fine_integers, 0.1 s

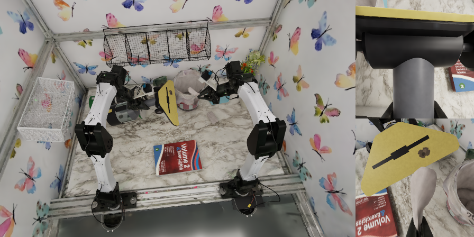R 375 -144 282, 21 83 -52, 93 -33 -14, 6. L 388 118 239, 1 -67 -74, -100 3 -4, 36. Camera -187 3 970, 54 -4 -84, -10 -100 -2
37493,-14406,28167,-19113,-12379,-9438,566,38782,11766,23880,17648,-18412,7236,3630

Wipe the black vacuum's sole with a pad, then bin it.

41356,-9398,26483,-19500,-12522,-9016,0,38782,11766,23879,17648,-18411,7236,0
